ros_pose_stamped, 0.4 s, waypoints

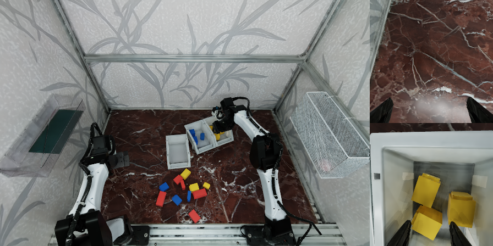R 524 -140 62, 24 25 -94, 40 -90 -14, 51. L 287 380 134, 47 13 -88, 25 -97 -1, 93. Camera -106 58 904, 63 0 -78, 0 -100 0
right_pose: {position: {x: 0.5243, y: -0.1399, z: 0.0618}, orientation: {x: -0.965, y: -0.194, z: -0.143, w: 0.101}}
right_gripper: {position: 0.0510}
left_pose: {position: {x: 0.2871, y: 0.3799, z: 0.1336}, orientation: {x: -0.961, y: -0.119, z: -0.247, w: 0.035}}
left_gripper: {position: 0.0926}

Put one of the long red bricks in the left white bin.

right_pose: {position: {x: 0.5051, y: -0.1572, z: 0.1425}, orientation: {x: -0.958, y: -0.175, z: -0.208, w: 0.095}}
right_gripper: {position: 0.0502}
left_pose: {position: {x: 0.2335, y: 0.3030, z: 0.1363}, orientation: {x: -0.954, y: -0.040, z: -0.299, w: -0.005}}
